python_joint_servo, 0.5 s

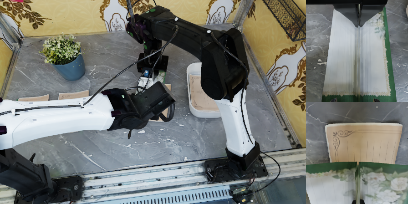R joints 34 125 113 -79 -1 50, 342 -66 116, -3 0 -100, -27 -96 1, 2. L joints -69 96 66 -32 -34 -45, 225 -31 144, 68 -17 -72, -27 -96 -2, 36. Camera -115 -13 702, 51 -6 -86, -12 -99 0
right.servo_j([0.592, 2.187, 1.967, -1.383, -0.018, 0.867])
right.gripper.move(0.002)
left.servo_j([-1.211, 1.675, 1.159, -0.556, -0.602, -0.780])
left.gripper.move(0.036)

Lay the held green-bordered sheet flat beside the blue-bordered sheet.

right.servo_j([0.592, 2.176, 1.964, -1.377, -0.010, 0.867])
right.gripper.move(0.000)
